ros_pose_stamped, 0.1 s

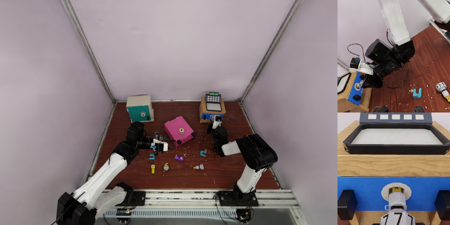R 445 -242 107, 98 -10 -16, -10 -100 0, 29. L 188 50 279, 4 -98 -18, -82 7 -57, 30. Camera -112 59 873, 64 1 -77, 0 -100 -2
right_pose: {position: {x: 0.4447, y: -0.2424, z: 0.1072}, orientation: {x: 0.762, y: -0.038, z: 0.646, w: 0.033}}
right_gripper: {position: 0.0293}
left_pose: {position: {x: 0.1875, y: 0.0503, z: 0.2786}, orientation: {x: 0.368, y: -0.676, z: 0.573, w: 0.283}}
left_gripper: {position: 0.0303}

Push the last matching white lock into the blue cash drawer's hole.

right_pose: {position: {x: 0.4464, y: -0.2423, z: 0.1070}, orientation: {x: 0.762, y: -0.040, z: 0.646, w: 0.035}}
right_gripper: {position: 0.0000}
left_gripper: {position: 0.0311}
